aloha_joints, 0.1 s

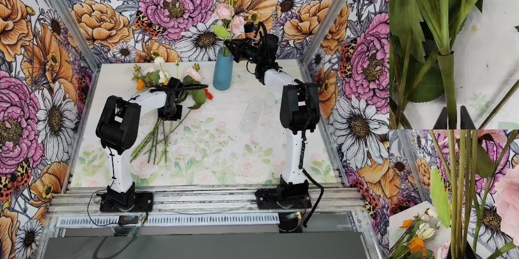R joints 7 129 98 32 -46 8, 597 -113 264, 60 80 2, 79 -60 -13, 6. L joints -25 116 79 -42 -3 -18, 378 137 24, 19 -2 -98, -12 -99 0, 14. Camera -160 22 888, 48 1 -88, -1 -100 -2
[-0.431, 2.028, 1.373, -0.733, -0.056, -0.322, 0.15, 0.117, 2.247, 1.704, 0.552, -0.811, 0.140, 0.07]

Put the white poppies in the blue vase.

[-0.431, 2.028, 1.373, -0.732, -0.055, -0.321, 0.03, 0.118, 2.262, 1.687, 0.555, -0.801, 0.160, 0.00]
